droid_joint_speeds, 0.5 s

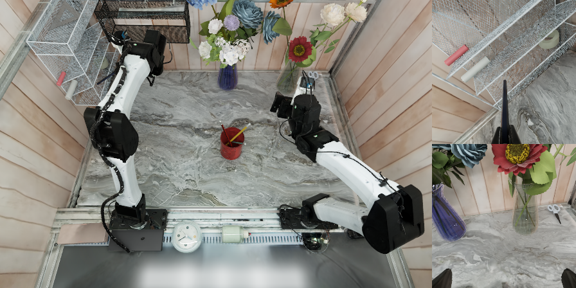R joints 22 64 41 4 26 14, 367 -236 252, 95 -8 -30, -11 -99 -10, 94. L joints -11 115 117 -72 -62 -40, 448 367 294, 33 83 -45, 75 -52 -41, 6. Camera -158 26 881, 48 0 -88, 0 -100 0

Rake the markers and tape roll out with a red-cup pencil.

[0.00, 0.00, 0.00, 0.00, 0.00, 0.00, 0.00, -0.03, -0.15, -0.10, 0.64, 0.18, 0.29, 1.00]
